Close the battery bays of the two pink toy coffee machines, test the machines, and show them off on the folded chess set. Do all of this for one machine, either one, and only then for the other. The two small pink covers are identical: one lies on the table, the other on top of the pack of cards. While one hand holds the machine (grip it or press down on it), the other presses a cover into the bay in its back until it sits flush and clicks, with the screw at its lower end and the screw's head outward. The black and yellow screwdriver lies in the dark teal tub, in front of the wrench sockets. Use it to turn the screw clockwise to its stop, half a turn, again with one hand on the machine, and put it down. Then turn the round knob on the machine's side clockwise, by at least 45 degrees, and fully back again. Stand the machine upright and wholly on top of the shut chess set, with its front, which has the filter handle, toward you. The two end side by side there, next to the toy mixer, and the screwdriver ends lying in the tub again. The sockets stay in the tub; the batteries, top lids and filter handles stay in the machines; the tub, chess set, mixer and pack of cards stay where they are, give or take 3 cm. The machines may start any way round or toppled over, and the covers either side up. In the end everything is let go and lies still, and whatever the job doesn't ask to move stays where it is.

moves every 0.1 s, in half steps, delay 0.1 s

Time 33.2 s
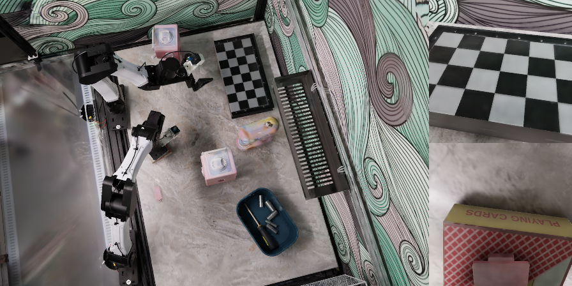C576 R443850326499600500562501422045 L495826404587535534537498407093

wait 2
R500502500
R500504500
R500504500
R500504500
R500504500
R500504500
R500504500
R500504500
R500504500
R500504500
R500504500
R500504498
R500504498498502500460
R500504498498502500460
R500504498498500500475
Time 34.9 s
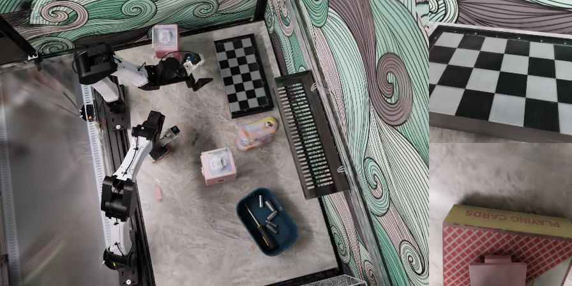C576 R443850326499600500562501422024 L495826404587535534537498407093

R500504498498500500476
R500504498498500500476
R500504498498500500476
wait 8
R500490498 L493500469491504495492
R500478498 L487502439484508488492
R500466498 L479502416477510483495
